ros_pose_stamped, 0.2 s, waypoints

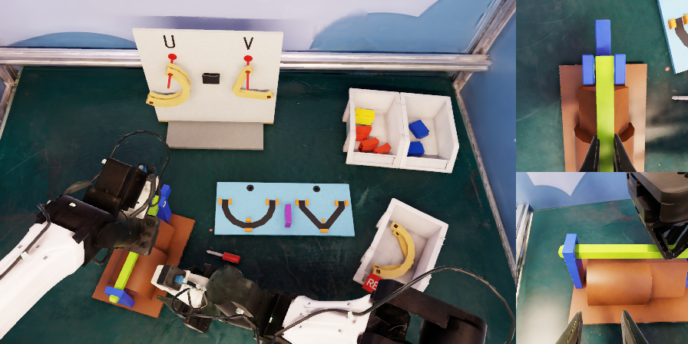R 182 128 81, 31 85 -42, 95 -33 3, 34. L 288 184 96, 32 -10 -94, -30 -96 0, 13. Camera -2 -3 859, 48 -4 -88, -2 -100 3
right_pose: {position: {x: 0.1823, y: 0.1284, z: 0.0808}, orientation: {x: -0.683, y: -0.495, z: -0.443, w: 0.303}}
right_gripper: {position: 0.0343}
left_pose: {position: {x: 0.2877, y: 0.1842, z: 0.0965}, orientation: {x: 0.974, y: -0.147, z: 0.169, w: 0.027}}
left_gripper: {position: 0.0132}

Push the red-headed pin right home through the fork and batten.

right_pose: {position: {x: 0.1934, y: 0.0870, z: 0.0715}, orientation: {x: -0.700, y: -0.514, z: -0.400, w: 0.292}}
right_gripper: {position: 0.0353}
left_pose: {position: {x: 0.2897, y: 0.1832, z: 0.0974}, orientation: {x: 0.974, y: -0.148, z: 0.171, w: 0.027}}
left_gripper: {position: 0.0000}
